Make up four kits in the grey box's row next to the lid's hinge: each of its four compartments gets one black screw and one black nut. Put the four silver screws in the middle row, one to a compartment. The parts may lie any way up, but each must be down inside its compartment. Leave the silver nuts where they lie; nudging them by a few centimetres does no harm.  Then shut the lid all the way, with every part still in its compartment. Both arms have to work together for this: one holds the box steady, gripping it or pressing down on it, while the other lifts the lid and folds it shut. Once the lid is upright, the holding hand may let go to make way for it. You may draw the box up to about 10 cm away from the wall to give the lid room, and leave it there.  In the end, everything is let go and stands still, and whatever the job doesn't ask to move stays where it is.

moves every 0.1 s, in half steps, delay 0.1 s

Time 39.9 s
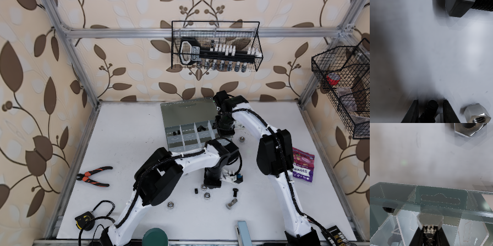C551 R540716403492598517519519404015 L525726345498600499488499401028

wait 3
R501500498498500499514 L500498500500500500472
R501500498498502499509 L500498500500500500472
R501502498498502499507 L501500498500500500489
R503510495 L502498501500500500490
R504512493 L502498501500500500490
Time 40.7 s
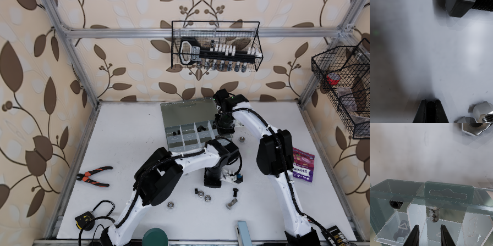C551 R539714405491598519519521404024 L525725345498600499488499401011

R504512493
R504498493
R504484493
R512444486499494497500
R520408480503486495500
